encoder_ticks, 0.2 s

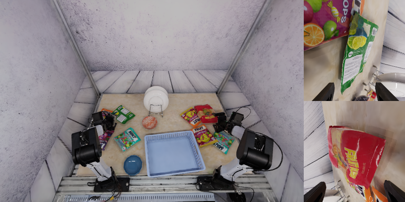R joints -25 94 46 2 -31 65, 396 -401 79, 76 20 -62, -61 -11 -79, 86. L joints 18 100 47 6 32 -65, 417 345 63, 72 -33 -61, 58 -20 79, 61. Camera -125 68 900, 66 0 -75, -1 -100 -1
1761,3119,2570,2070,1694,2784,86,2248,3181,2581,2121,2414,1312,61

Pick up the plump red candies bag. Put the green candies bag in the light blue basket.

1781,3192,2545,2195,1720,2803,86,2229,3240,2550,2248,2393,1296,60
